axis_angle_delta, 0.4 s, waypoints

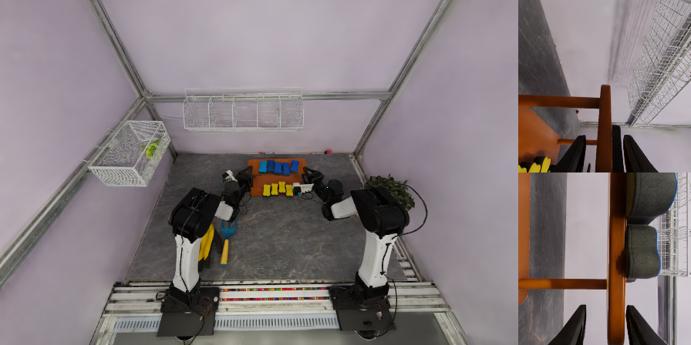R 498 -173 133, 89 45 0, 0 0 100, 39. L 501 93 141, 92 -40 2, 0 6 100, 39. Camera -47 57 794, 64 -1 -77, -1 -100 0

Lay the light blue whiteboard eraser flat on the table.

right position: -1.1 -0.4 1.1; rotation: 0.22 -0.98 -0.01 2.2; gripper: 4.0
left position: -1.2 0.3 0.4; rotation: 0.78 -0.61 -0.15 3.6; gripper: 3.9
